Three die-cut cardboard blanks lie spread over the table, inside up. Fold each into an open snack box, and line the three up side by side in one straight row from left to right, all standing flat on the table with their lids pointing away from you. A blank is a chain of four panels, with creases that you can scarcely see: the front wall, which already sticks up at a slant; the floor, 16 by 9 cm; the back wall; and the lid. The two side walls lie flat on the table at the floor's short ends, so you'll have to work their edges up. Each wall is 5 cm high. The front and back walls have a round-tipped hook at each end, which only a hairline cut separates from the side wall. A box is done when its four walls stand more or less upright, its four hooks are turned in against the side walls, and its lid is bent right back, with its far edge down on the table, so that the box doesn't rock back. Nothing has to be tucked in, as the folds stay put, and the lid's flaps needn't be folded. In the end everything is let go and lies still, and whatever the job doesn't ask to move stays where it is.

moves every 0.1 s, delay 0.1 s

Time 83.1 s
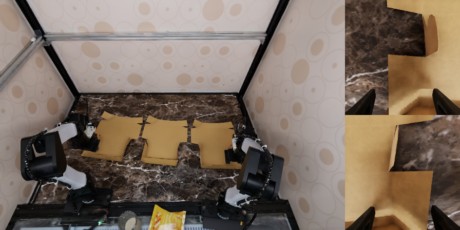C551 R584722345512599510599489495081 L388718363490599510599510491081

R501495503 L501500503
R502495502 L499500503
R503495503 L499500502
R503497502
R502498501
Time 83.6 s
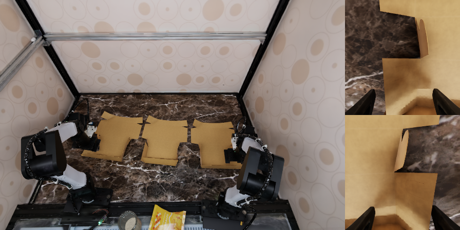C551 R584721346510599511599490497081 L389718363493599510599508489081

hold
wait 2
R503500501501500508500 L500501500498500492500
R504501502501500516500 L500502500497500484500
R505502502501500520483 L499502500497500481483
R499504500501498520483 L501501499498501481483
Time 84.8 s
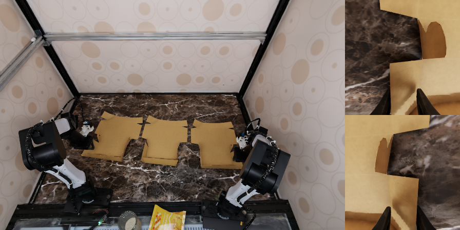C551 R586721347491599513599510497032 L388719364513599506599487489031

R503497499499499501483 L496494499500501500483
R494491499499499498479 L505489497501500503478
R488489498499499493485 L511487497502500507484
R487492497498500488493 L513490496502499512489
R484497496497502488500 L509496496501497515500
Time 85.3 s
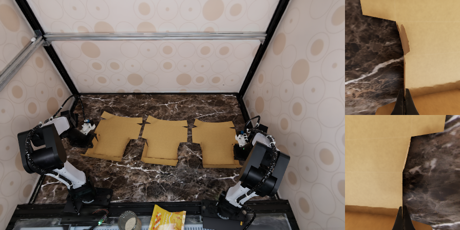C551 R583717348489598514599511500001 L392714364516598507598485486001

R496500491497507492500 L500499493500493510500
R512502487498511495500 L488500493500490506500
R516503488499511497517 L485501494500490503517
R510503490499508498517 L489501494500493502517
R503495495500504498524 L496494496501496502524
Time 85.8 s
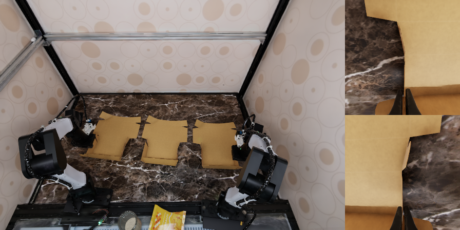C551 R584716346497599512600503494011 L392713363506600507599494490011

R500488496500502499513 L498486496501497502512
R500480496500502499519 L498477497501497502519
R500473497500502499512 L498470498501498501513
R500479493498514497527 L498477493500485503527
R499488485496527496522 L498487485498473505521
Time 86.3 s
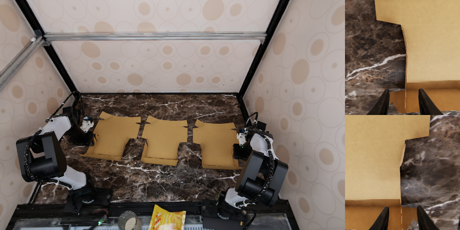C551 R584710346499599514600502492046 L391707364505600509600496493046

R497496478495541494532 L498495477498459507532
R497499475496550493522 L497499474498451508522
R497502474498552492517 L496501473500448509518
R500502475499552491507 L493500475501448509507
R502503481499538493500 L493500481501462507500
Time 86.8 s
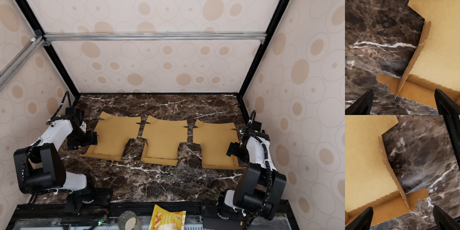C551 R582706341511599510586496449088 L392704358494600508593503537088

R504503487499525495500 L493501487501475505500
R504504490499514497500 L494502491500486504500
R502504492498508497500 L496503492500492503500
R501504493498505498500 L497502493500495503500
R501502495499503498500 L497502493499497503500
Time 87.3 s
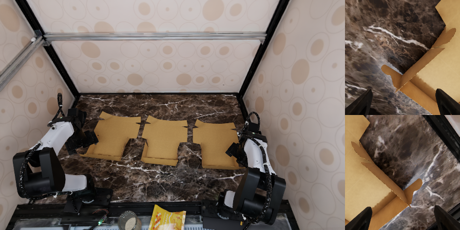C551 R582707338516598506570493429090 L392704356488599506581506559090

R501501497 L498501495500498502500
L498500497
L499500498
hold
hold
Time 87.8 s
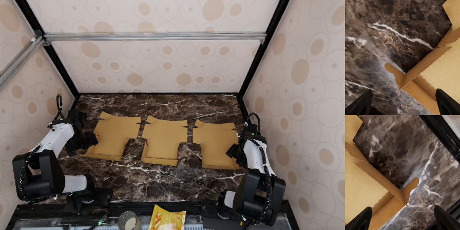C551 R582707337518598505568491427090 L391704354486599506579508561090

hold
R499518501500496500500 L498518497499501500500
R499535500500494500500 L496535495499502500500
R499541501500494500500 L496541496
R502536506502496500500 L496536504502503500500
R504524513504497499500 L496524513505502501500
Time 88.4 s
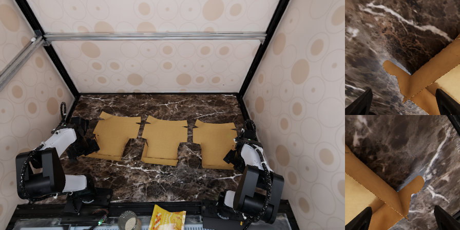C551 R580717333517599501570489429090 L391714349487599500579510560090

R505517514505498499500 L497517515506502501500
R504512512504497499500 L497512514505503501500
R503511509503496499500 L497510511504504501500
R504510510503487499495 L497509512503513501495
R504509512503479498495 L497508514504521502495
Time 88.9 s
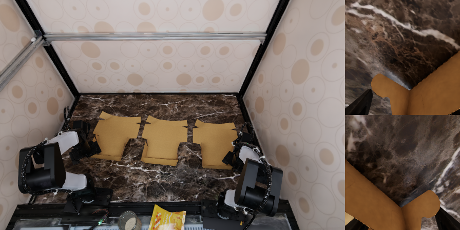C551 R581723336518598505572490431089 L391720351486599505581509558089

R504507515500471500488 L498506516500530501489
R503507516496466502491 L499506518497535500491
R501507517491462504484 L501506518491538499483
R499507517486460505488 L503506517487540499487
R497508513486468505482 L504506513486533499482
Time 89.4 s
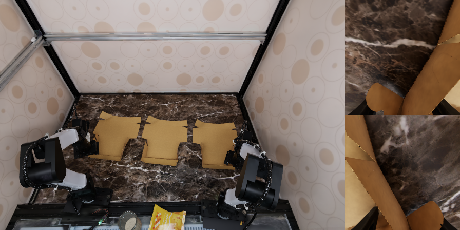C551 R582723340513599507592490462068 L391721356491599505596507526068

R497508508486476505488 L504506510487526500488
R496507504492486505484 L503505506491515498484
R496506502496493507489 L502504503495507496489
R500500500499491509473 L499498502497509490473
R503494501500488512477 L496492503498512485478
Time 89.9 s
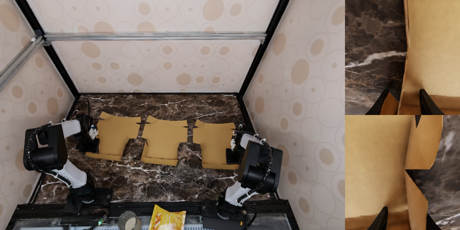C551 R580724342505600499599494486039 L393721358497600495600503501038

R503492501500490514475 L497491503498511483476
R501492502500492515486 L503492503499510482486
R496496501500494512494 L508495500498508486494
R493498500499496509500 L509498502499504490500
R492499500499497507514 L508498503500503493512
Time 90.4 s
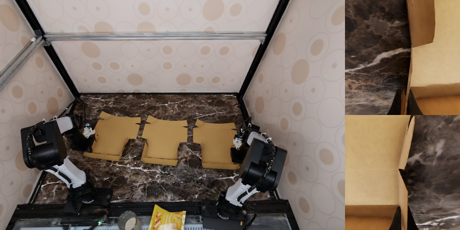C551 R583721343496600499600504494007 L390719358510599493599490494008

R494498501500499506514 L507498503500502494512
R495487502500499505520 L506486504500502495520
R496475502500499505513 L505475504501502495514
R497461503501499504519 L505462505501502496519
R496452502501500504513 L505454503501501496512
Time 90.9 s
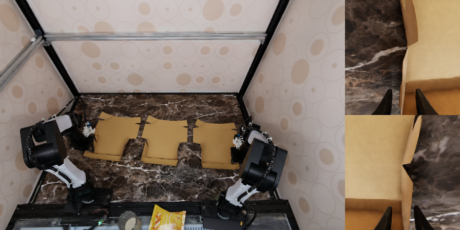C551 R583718342494600498600506495036 L390715359512599492599488493036

R477458510500500504517 L528460496504514495496
R457468517499501504511 L551471489506527494491
R438481526497502504516 L575483482508540493485
R434487531497506504511 L584491480509546493490
R432491538498509503516 L589496480511550494485
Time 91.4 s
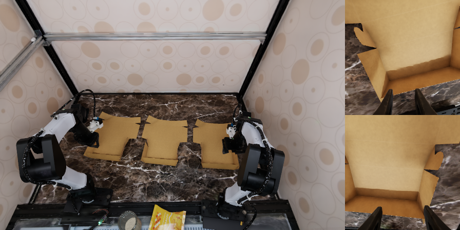C551 R570705350495600500600505501063 L404703358510599498593490464029

R429498542497511502511 L592498483513553495489
R426500543497512501516 L595498487516554495486
R427501545498513500511 L595498491518554496491
R433501543498513500512 L590496494519550497489
R437503540498512499507 L587496496519547498494
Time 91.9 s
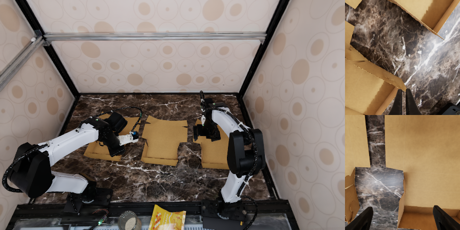C551 R539704368495600500600505499089 L440703349513599504541498409003

R444507535497511499500 L582493501518543499500
R448510532496510499500 L580490504519541498500
R469509519496508499500 L555491507514527497500
R488507507496507499500 L531493508509515497500
R502504497496505498500 L514495509505506497500
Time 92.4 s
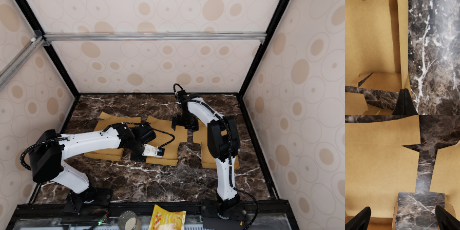C551 R516706382495600501600505492093 L467703347516598514489516402000

R504502498497504499500 L510495508503504497500
R503502500498503499500 L511495507502503497500
R502502501 L511496506501502497500
R502502501 L510497505500501497500
R501503502 L506499503
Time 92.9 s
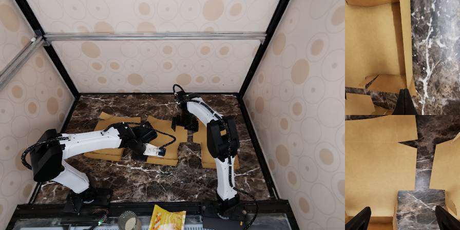C551 R516706381496600499599504489093 L469702349517597517485519403000

R501503501 L503500500
R500503500 L502500498
R500501500 L502500498
hold
hold
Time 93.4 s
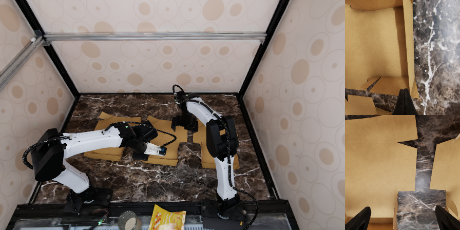C551 R516706381497600498599503488093 L470702349518597516485519403000

hold
hold
R495518500500499501500
R490537500500498501500
R491546500
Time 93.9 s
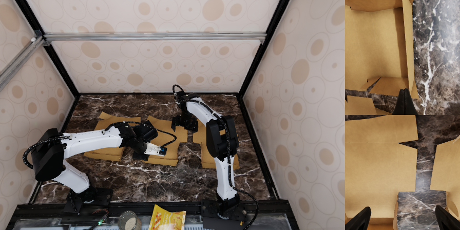C551 R516708381496600498599503488093 L470702349519597516485519403000

R492545500
R491531503
R491519504503498502500
R491514504503499502500
R491515501
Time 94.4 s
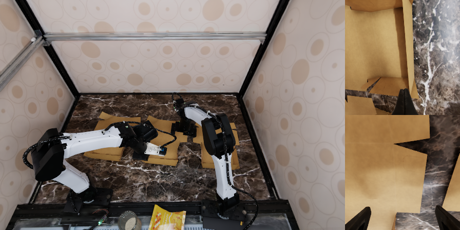C551 R515720381497600497599503488093 L470702349519597516485519403000

R492515498
R493514497
R494510497
R495508497
R492507496499499500490
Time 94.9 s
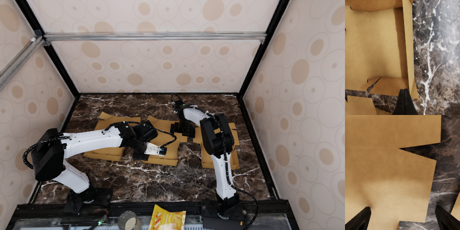C551 R514723382496600499599503488093 L470702349519597516485519403000

R489507495499499500490
R489507496499498499490
R491506497500499499495
R492506498499499499494
R493507498499499499500
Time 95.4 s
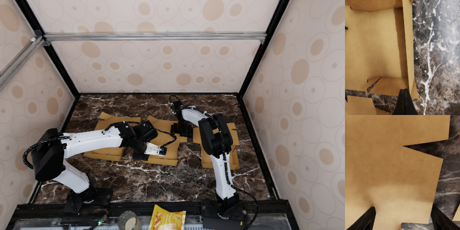C551 R513724381498600499599501489078 L470702349519597516485519403000

R494507498499499498495
R495507498
R496507497499499497495
R497508497499499496500
R498508497498499495495
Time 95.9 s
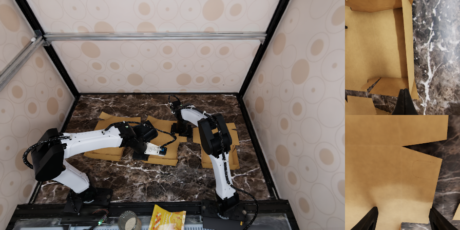C551 R513724382500600498599500488072 L470702349519597516485519403000

R499509496498499494500
R499509495498499491494
R499509494497499487500
R499507494496499481494
R499506494495499477495
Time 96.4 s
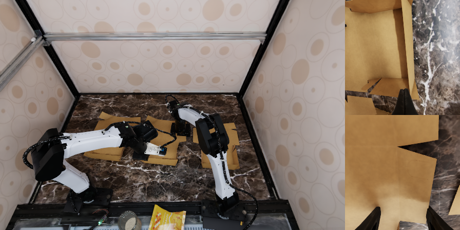C551 R513723382510600498599490488064 L470702349519597516485519403000

R499506493495499474493
R500506492495499474495
R499507492495500477494
R498508492496500481495
R498499494497500491518
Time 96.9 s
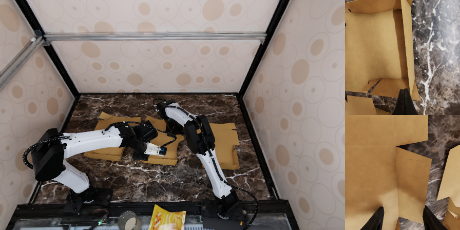C551 R513721382538592495592461490055 L470702349519597516485519403000

R497489497498500501520
R496493498500501514519
R493498499501501524509
R492502500503500531505
R488504503505498535500
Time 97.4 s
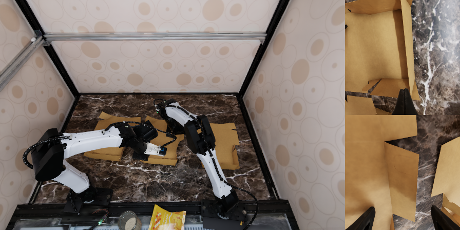C551 R515720380536593493593464489081 L470702349519597516485519403000

R487501506505497526500
R486498507505496518500
R485495508504496511500
R488494503503496507500
R491493502503497505500
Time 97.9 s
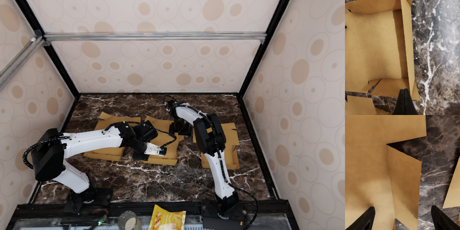C551 R514722381514599494598486487081 L470702349519597516485519403000

R494493500502497504500
R496492499502498503500
R496492500
R497495500
R499498500
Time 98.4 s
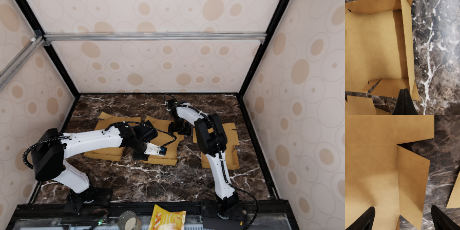C551 R512721382509600496599490489081 L470702349519597516485519403000

hold
hold
hold
R504501505507500506486 L501499506500499500500
R507501510515499512486 L502499513500497500500
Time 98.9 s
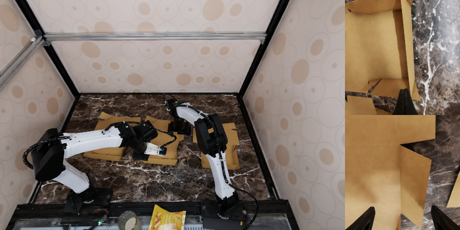C551 R512721382509600497599491490078 L470702349518597516485519403000

R508500517523501516476 L508499516
R504496531530503518483 L512499516
R499497539532502513473 L521501517
R495499540531500508481 L526503520
R495498536525500504485 L528507521
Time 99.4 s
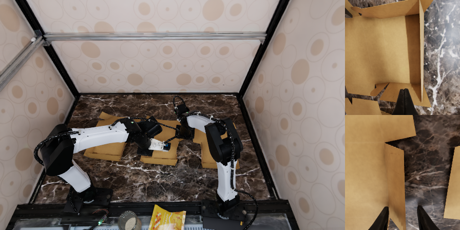C551 R516723381495598518599507489037 L475702355518597516488519403000

R496496532521501502494 L527510520
R502496526516501500480 L521515516
R508497517510501498482 L517519513
R505490514507501496481 L511525509
R501486511504502494489 L509528507502500498500
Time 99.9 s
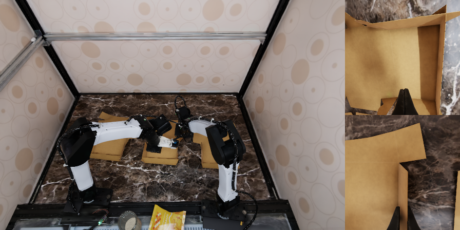C551 R514723388491593535599513492006 L483708361516598515487517402000

R493485510503502493500 L506531506
R484484511503502493500 L504533504
R490490509502502495500 L503528503
R503499506500504496499 L503522503
R515508505499506497499 L502516502
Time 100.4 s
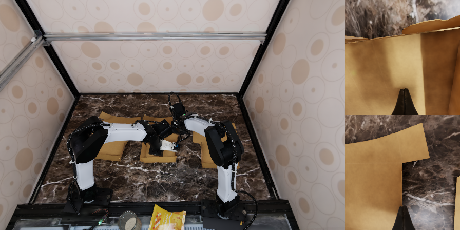C551 R510717390495592539600508495001 L485718362516597516488518402000

R518509505499506497499 L502514502
R516509505499506498499 L500516501
R513509504499505498499 L498519500
R510504504496504498499 L496519498
R509500505493504499499 L496519498
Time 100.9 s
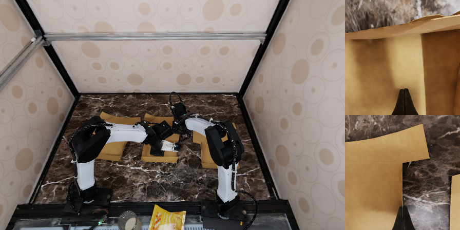C551 R512717390496592538600507493001 L486720363519597518488520403000

R508495505488504499499 L495516497
R507492505485504500499 L494515497
R507492500483504501499 L493515495
R506491496483505502499 L493515494497500502500
R506492493484505502499 L492516493497500502500
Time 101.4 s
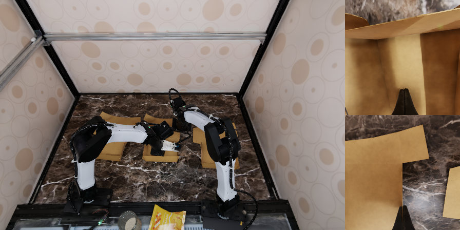C551 R512714387497598520600505493001 L487721365520596520489522403000

R506493491484505501499 L492516493497500502500
R505496491485505501499 L492516493497501503500
R505498490486505501499 L492517492496501503500
R505501491487505501499 L492518492496501503500
R505502493488505501499 L492518492496501503500
